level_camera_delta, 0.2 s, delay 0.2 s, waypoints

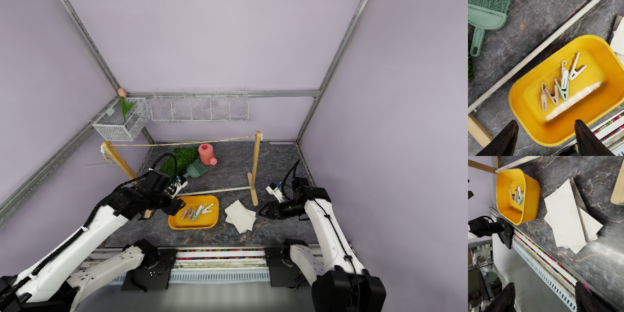R 131 626 193, -75 66 3, 66 73 20, 61. L -253 617 243, 23 91 35, 83 0 -55, 59. Camera 792, 0 77 64, 100 0 0

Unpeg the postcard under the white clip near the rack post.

done
